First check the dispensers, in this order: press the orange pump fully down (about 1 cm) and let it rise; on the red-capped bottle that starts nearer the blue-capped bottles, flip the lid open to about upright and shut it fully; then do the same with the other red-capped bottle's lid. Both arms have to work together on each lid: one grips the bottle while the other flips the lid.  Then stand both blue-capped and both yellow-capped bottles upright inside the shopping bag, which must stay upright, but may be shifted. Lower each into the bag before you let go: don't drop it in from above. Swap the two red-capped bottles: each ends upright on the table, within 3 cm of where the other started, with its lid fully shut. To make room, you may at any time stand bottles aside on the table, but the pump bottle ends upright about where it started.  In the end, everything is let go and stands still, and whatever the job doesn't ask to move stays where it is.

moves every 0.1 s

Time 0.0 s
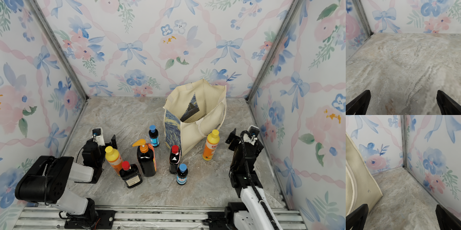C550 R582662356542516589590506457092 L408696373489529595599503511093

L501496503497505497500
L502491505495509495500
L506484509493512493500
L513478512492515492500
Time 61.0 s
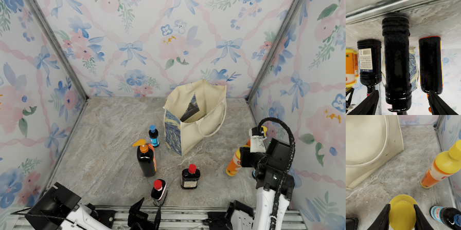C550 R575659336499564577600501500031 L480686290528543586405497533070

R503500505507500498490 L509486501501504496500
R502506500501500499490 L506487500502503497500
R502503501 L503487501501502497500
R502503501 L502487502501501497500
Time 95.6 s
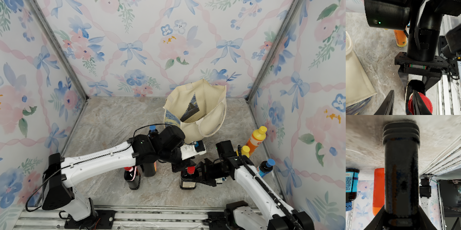C550 R520688316421561501498499400036 L521663322572569510511503401026

R504507499501499496490 L493516489496503505500
R504507499501499496490 L493516489496503505500
R504507499501499496490 L493516489496503505500
R504507499501499497490 L493516489495503506500
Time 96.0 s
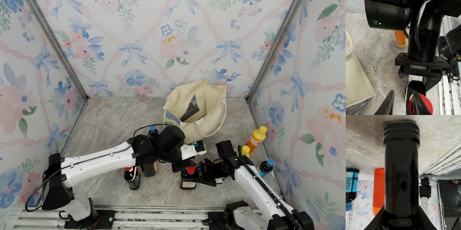C550 R520688316421561501498499400036 L522663322572568511512503401026

R504507499501499497490 L493515489495503506500
R504507499501499497490 L492515490495503506500
R504507499501499496490 L493514491496502506500
R504506499501499496490 L493514492496502505500
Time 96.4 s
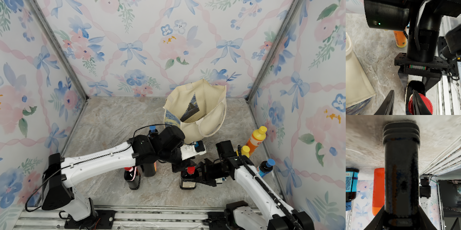C550 R520688316421561501498499400036 L522663322573568510511503401026

R504506500501500497490 L493513492496502505500
R504506499501500497490 L493505493496502505500
R504506499501500496490 L493496493496502506500
R501501501502499499490 L493488492496502506500
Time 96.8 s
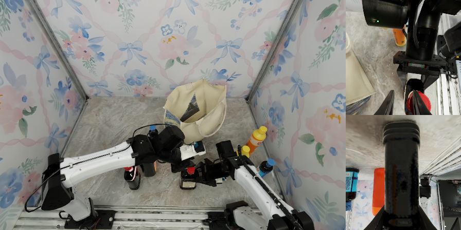C550 R520688316421561501498499400036 L520663321570570509511502401026

R498496503503498502490 L496480494497502504500
R497483503503498503490 L494474497
R496469503504498504490 L491467499
R496460503504498504490 L482459503501499495500
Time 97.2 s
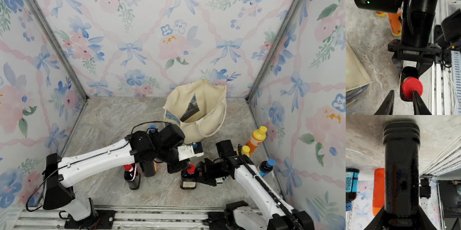C550 R521688316422563501498498400036 L515663319563577505510498401026

R496451502505498505490 L474449508502497492500
R491442498506491505490 L458441522503490490500
R487437493507484505490 L448437532504485488500
R484442486508473502490 L441441540505480487518
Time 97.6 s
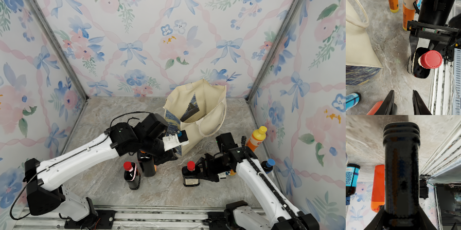C550 R521679317427569497505502400036 L500653327563577513523498403030

R483453479507466500490 L439450542505477488518
R486464475508460498490 L438461540504475489525
R489469474510458497490 L439468539504474491515
R492473477513457499490 L436472538504472491514
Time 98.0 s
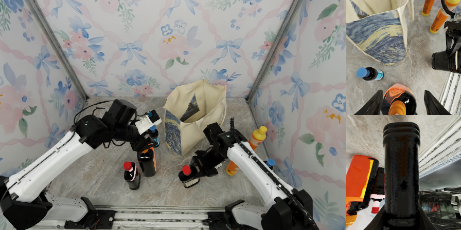C550 R518673312441577476543506410036 L478645341560573533549499413059

R494475480515456500490 L434472538506470491507
R497479485516456501490 L429472537508468491500
R498482488517456502490 L427471537511467492500
R499484491518456503490 L428470535513467493500
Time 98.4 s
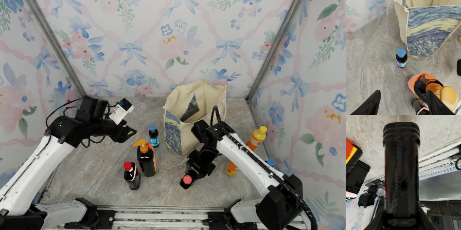C550 R517673310461586468579513440036 L453643351547571553576498435064

R499485493519455504490 L430470534515468494500
R500486496518455504490 L443469530516474495500
R500487499518455504490 L453468526516478496500
R501488501517454503490 L474469519515487497500
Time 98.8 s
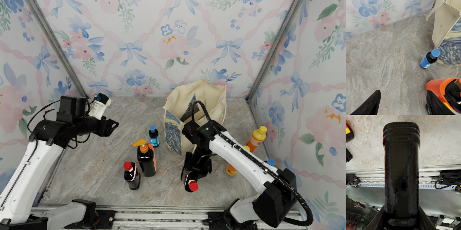C550 R518674310478593471597518483036 L434642358531568567591500458064

R501488501517454502490 L488471514514493497500
R501488502516453501490 L497472511512497497500
R501488504515453501490 L499472509512497497500
R502487505513453499490 L499472509512497497500
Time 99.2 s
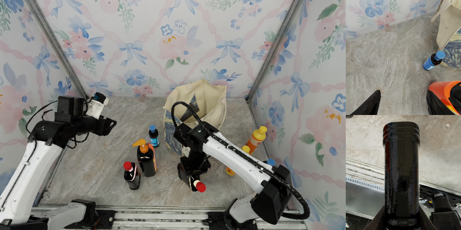C550 R519675312494598480594512531036 L432642359529567568592501461064

R503487507513453498490 L499472509512497497500
R503486507512452497490 L499474508511498497500
R503486507511452496490 L500479507508499498500
R503485508510453495490 L500485505506499499500
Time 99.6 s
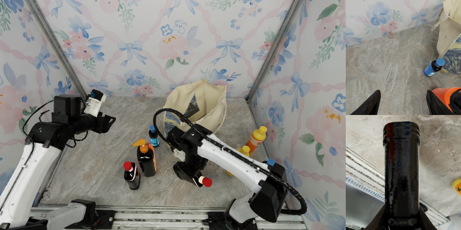C550 R520675314508599493570500572036 L432637360529561574593502462064

R502485509509454494490 L500490503504500499500
R502483510509456492490 L500496502
R502483510508457491490
R501482511508458490490
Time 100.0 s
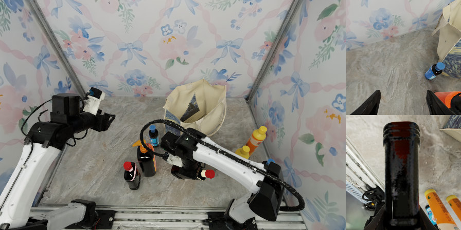C550 R521675317518598507532488594036 L432635361529559576593502463064

R502482511507459490490
R501481512507460489490
R500480513507461488490
R497485511505462488490
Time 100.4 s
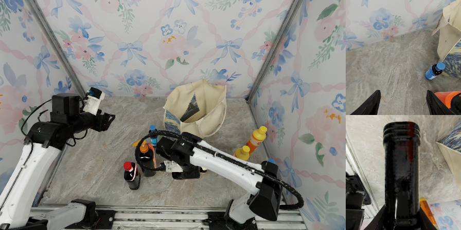C550 R521674320525595520491481598036 L432635361529559576593502463064

R494489509503463488490
R493489509504464488490
R492488511505465488490
R496488509504475491490
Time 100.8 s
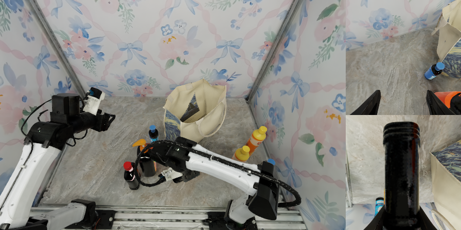C550 R518673321527591532456482588036 L432635361529559576593502463064

R500489507503485494490
R502490505502493497490
R503491503502496499490
R502491502502498499490
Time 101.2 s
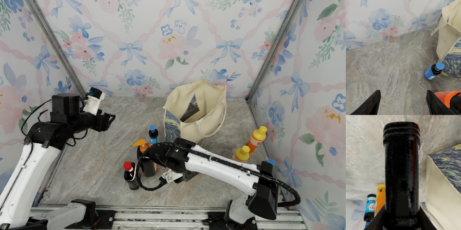C550 R518673323527590535448483584036 L432635361529559576593502463064

R502491502
R502491501
R502491500
R501492500
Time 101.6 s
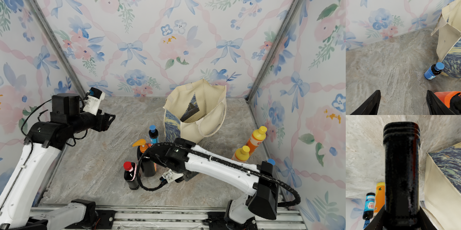C550 R518672323528589536447483583036 L432635361529559576593502463064

R501493500
R501496500
R501498499
hold
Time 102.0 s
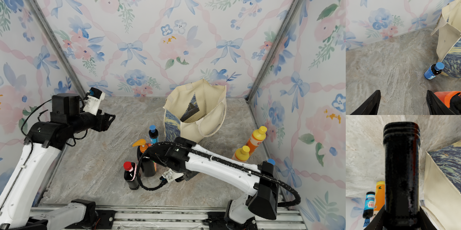C550 R518671323528589536447483583036 L432635361529559575593502463064

hold
R497498503502491498490
R494498505503481493490
R490499508505474490490
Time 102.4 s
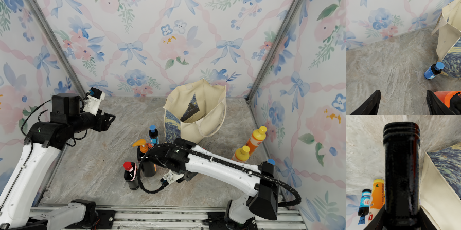C550 R517671323528588540438485577036 L432635361529559575593502463064

R487501510506470488490
R484504512507469488490
R482507512507468487490
R478509513509468488490
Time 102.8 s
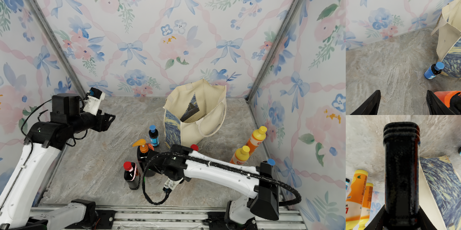C550 R513671325524583551416491554036 L432635361529559575593502463064

R473511514510468489490
R472515521513471489490
R472517529516473490490
R479519533516481492490
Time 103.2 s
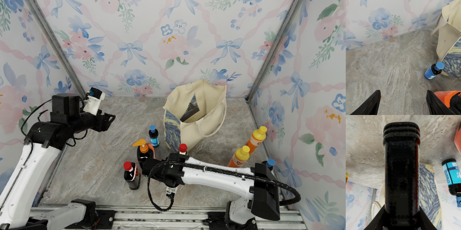C550 R507677328516576563404499526036 L432635361529559575593502463064

R485518534516488494490
R489517530514494497490
R493518527513498498490
R494522520510499499490
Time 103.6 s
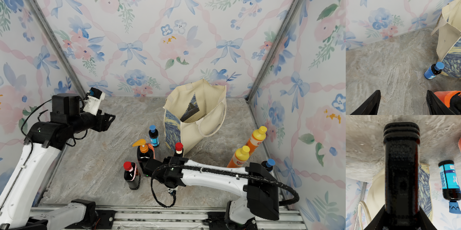C550 R505682334514570570402501518036 L432635361529559575593502463064

R495526515508500499490
R495525512506501500490
R496524512506501501490
R497516511506502501490
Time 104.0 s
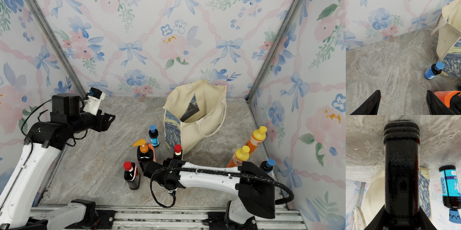C550 R505687335514567573402502517036 L432635361529559575593502463064

R498514509504501501490
R499514507
R500513506
R500513505
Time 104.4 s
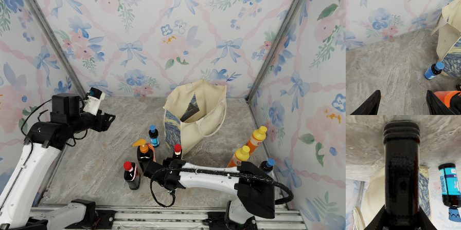C550 R504688336513566574401500517036 L432635361529559575593502463064

R500513505
R500513504
R501512501
R501511499
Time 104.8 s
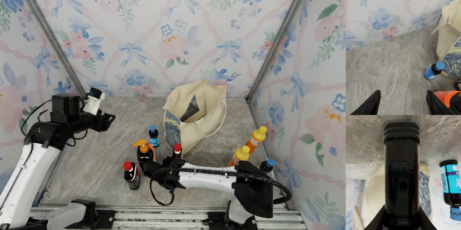C550 R504688338514562577402498519036 L432635361529559575593502463064

R502511496496500499490
R502511496496500498490
R502510495495499498490
R502510495495499499490
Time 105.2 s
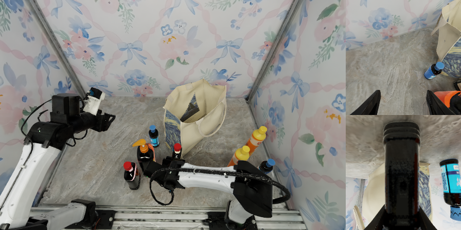C550 R504688339514561578402498519036 L432635361529559575593502463064

R501510495495499499490
R501510495495499499490
R500505497497500500530
R499500500499500500530
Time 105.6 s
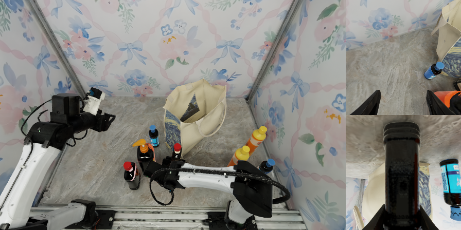C550 R504689339514562578402499519051 L432635361529559575593502463064

R500499500499500500526
R499497499
R497492494
R496489489
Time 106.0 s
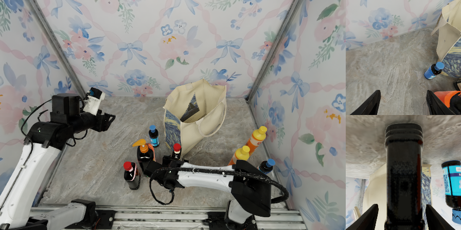C550 R504689339515562577402500520065 L432635361529559575593502463064

R495485486
R495482484
R494479484
R496478484
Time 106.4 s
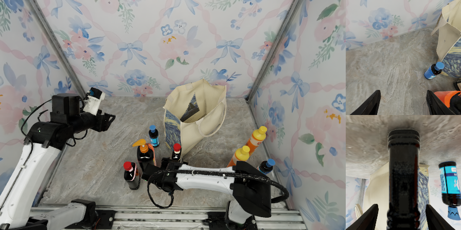C550 R503687335515563577402500519065 L432635361529559575593502463064

R497477484502501503500
R498476484502502503500
R500474486502503504500
R500471488502504506500
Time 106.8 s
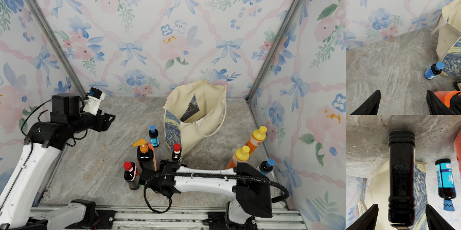C550 R502684332515563577402499519065 L432635361529559575593502463065

R501467490503506509500
R502464491504508512500
R504458494505511516500
R506454496505514520500
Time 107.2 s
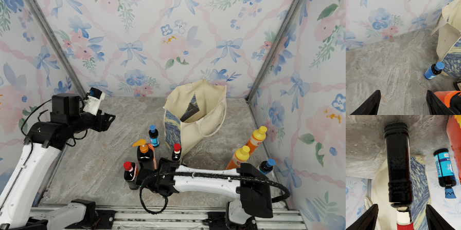C550 R501677330515562577404489527065 L432635361529559575593502463065

R508449499506517524500
R511448501507520526500
R515447505507523528500
R519448508508526531500
